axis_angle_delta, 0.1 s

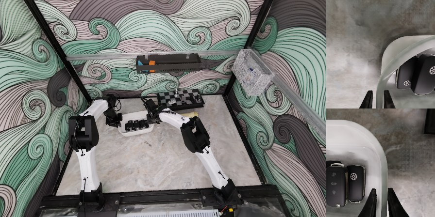R 475 38 52, 46 18 -87, 21 -97 -9, 15. L 437 272 53, 0 -10 -99, 17 -98 10, 15. Camera -108 -21 856, 65 -1 -76, -4 -100 -2

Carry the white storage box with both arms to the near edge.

right position: 0.0 0.0 0.3; rotation: 0.21 -0.22 -0.95 0.1; gripper: 0.0
left position: 0.0 0.0 0.3; rotation: -0.03 -0.02 -1.00 0.4; gripper: 0.0
